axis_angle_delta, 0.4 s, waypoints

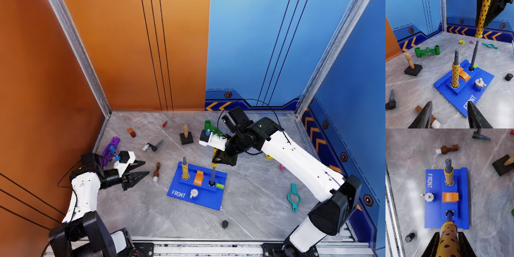R 271 -30 238, 14 49 -86, 96 -28 0, 21. L 247 243 204, 46 -85 -25, -88 -47 -1, 46. Camera -135 49 872, 66 1 -75, 1 -100 -1

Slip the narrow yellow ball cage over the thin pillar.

right position: -0.1 -0.1 -1.0; rotation: 0.97 0.23 -0.09 0.4; gripper: 0.0
left rotation: -0.94 -0.29 -0.20 0.1; gripper: 4.7
